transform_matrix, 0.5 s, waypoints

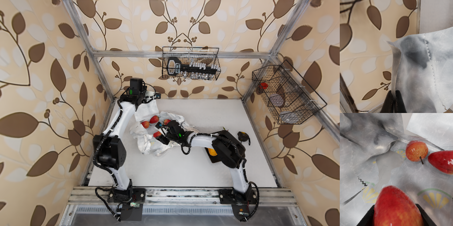R 342 144 69, 36 74 -57, 90 -45 -2, 48. L 525 236 288, 84 -3 -55, -54 8 -83, 2. Camera -122 69 890, 62 0 -78, 1 -100 0
right matrix: 0.265 0.895 0.359 0.342 0.503 -0.445 0.740 0.144 0.823 -0.015 -0.568 0.069; gripper: 0.048
left matrix: -0.072 -0.544 0.836 0.525 -0.996 0.085 -0.030 0.236 -0.055 -0.835 -0.548 0.288; gripper: 0.002

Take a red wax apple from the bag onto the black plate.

right matrix: 0.276 0.902 0.332 0.294 0.566 -0.432 0.702 0.069 0.777 -0.005 -0.630 0.129; gripper: 0.027
left matrix: -0.072 -0.543 0.836 0.525 -0.996 0.085 -0.031 0.236 -0.055 -0.835 -0.547 0.288; gripper: 0.000
